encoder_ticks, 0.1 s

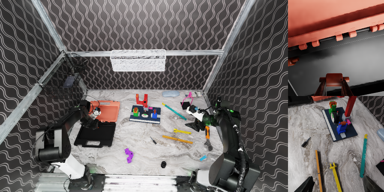R joints -21 81 71 -67 -49 -83, 300 -287 224, 41 65 -64, 89 -44 12, 74. L joints 8 98 66 -50 4 23, 323 341 69, 13 -4 -99, -26 -97 1, 24. Camera -82 -44 870, 66 4 -75, 3 -100 -3
1807,2965,2856,1285,1488,1107,74,2135,3164,2793,1479,2092,2305,24

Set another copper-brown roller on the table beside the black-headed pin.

1807,2965,2856,1285,1488,1107,74,2052,3111,2780,1456,2094,2318,0
